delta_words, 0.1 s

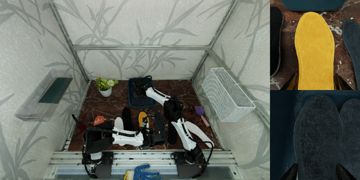R 32 816 632, -16 84 51, 98 7 18, 62. L 70 800 289, 3 72 69, 100 -5 1, 57. Camera 878, 0 77 64, 100 0 0

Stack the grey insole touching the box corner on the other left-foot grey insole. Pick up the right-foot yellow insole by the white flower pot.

R left 6 down 1 away 2 tipaway 2 close 15 L left 6 down 1 away 3 tipaway 2 ccw 1 tipleft 3 close 14
